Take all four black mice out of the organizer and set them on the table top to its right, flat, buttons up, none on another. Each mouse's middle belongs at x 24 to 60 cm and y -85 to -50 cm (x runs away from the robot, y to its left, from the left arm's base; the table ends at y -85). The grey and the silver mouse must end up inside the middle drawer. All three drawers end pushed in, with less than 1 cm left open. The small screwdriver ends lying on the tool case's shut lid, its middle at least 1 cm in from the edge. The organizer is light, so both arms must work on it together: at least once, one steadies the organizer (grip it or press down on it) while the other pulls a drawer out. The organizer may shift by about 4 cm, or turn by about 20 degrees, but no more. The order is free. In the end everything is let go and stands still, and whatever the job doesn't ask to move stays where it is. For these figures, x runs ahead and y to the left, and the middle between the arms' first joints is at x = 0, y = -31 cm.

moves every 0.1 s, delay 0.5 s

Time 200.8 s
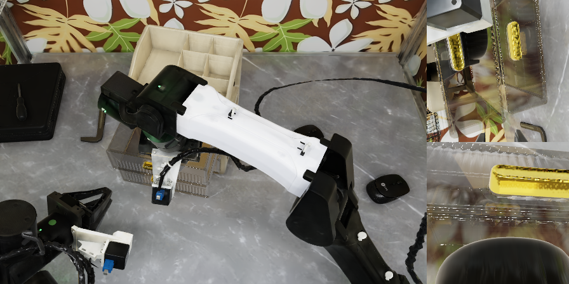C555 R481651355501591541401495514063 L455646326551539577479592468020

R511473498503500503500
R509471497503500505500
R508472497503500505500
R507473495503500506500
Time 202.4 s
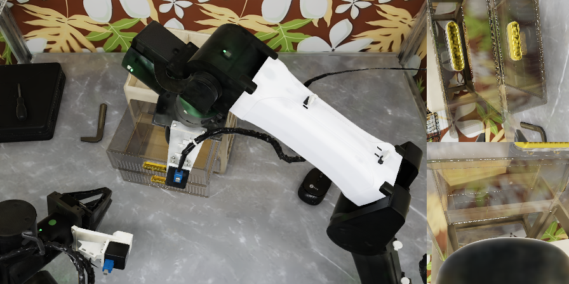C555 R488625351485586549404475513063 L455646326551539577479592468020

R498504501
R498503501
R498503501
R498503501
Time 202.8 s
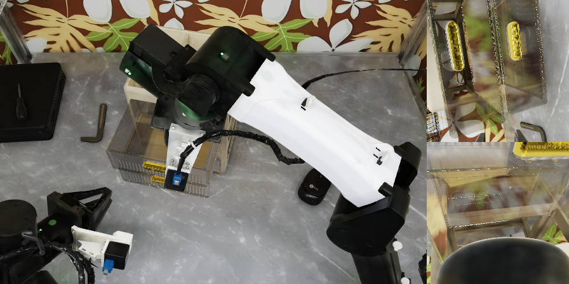C555 R488625350484586548404475513063 L455646326551539577479592468020

R498502501
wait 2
R500498500
R500498500
R500498500
R501498500
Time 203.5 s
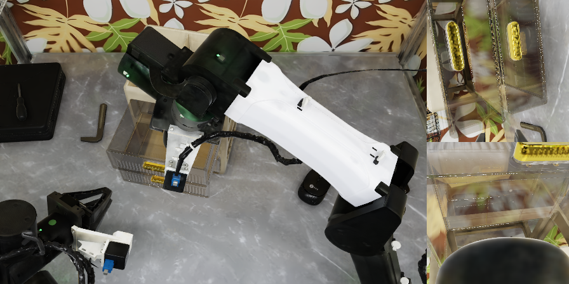C555 R487627350485587548404477513063 L455646326551539577479592468020

R501498500
hold
R501498500
R501498500
R506488499499498504500 L512498503506496497504
R512477497499496507500 L524496506511491495500
R512478498499496506500 L532493510516485491508
R511480498500497505500 L524486522518474487506
R507488499500498502500 L516478530519468483507
R504494500 L517471529519471480500
R504495500 L514468531516478479500
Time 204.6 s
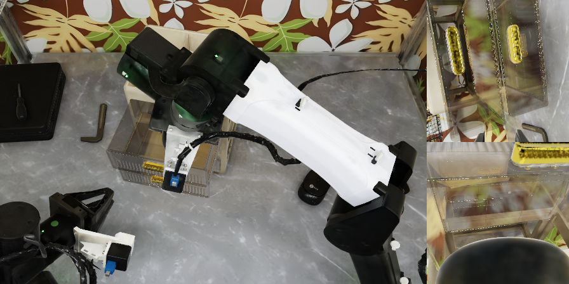C555 R487626349483587546404475512063 L461648323556536574476593473023

R504497501 L510469533512485481500
R503500500 L507470539508491483500
R503499501 L508474543506496486500
L511480529504501490500
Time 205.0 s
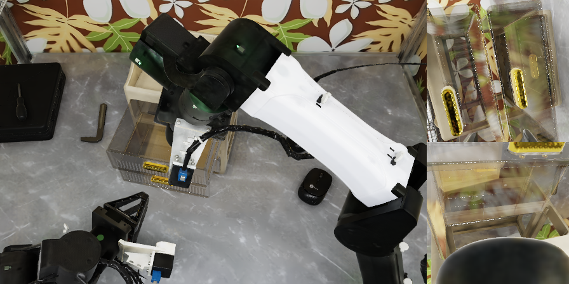C555 R489622349479586546405471511063 L472651328542524587479596484033

L516480529504504492500
L519478532504505492500
L516478533504503492500
L517480536504504493500
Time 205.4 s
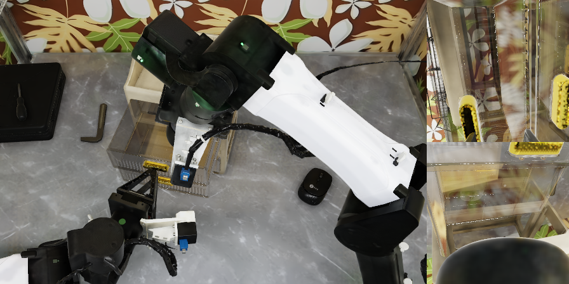C555 R489621349479586546405471510063 L473648339529514595490599489033

L518483537504505494500
L515480533505504493500
L516480531505504494500
L515480530505504494500
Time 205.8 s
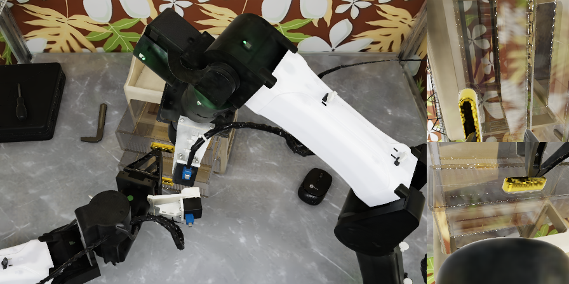C555 R490621349479586546405471510063 L475648350529514595491599488033

L513481529504503495500
L511483526504502495500
L509484516504502495500
L507485510504502496500
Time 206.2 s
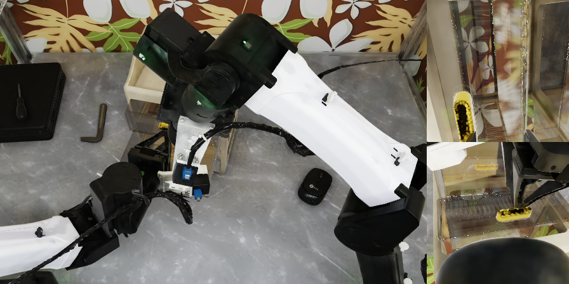C555 R490621349479586546405471510063 L478648359530514594491599488033

L504486507504502496500
L504486507503501496500
L500487492503500496500
L496487478503498497500
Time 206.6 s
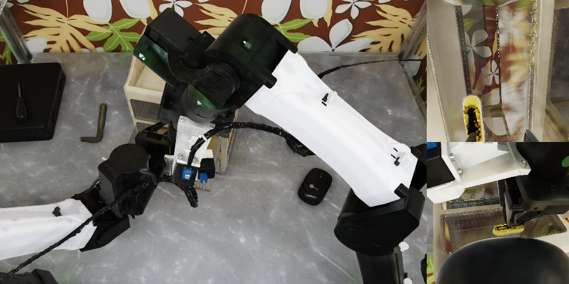C555 R490621349479586546405471510063 L481647366531513594493599488033

L492489464503497497500
L489498467501496499500
L485508468499494501496
L483513467497492502500
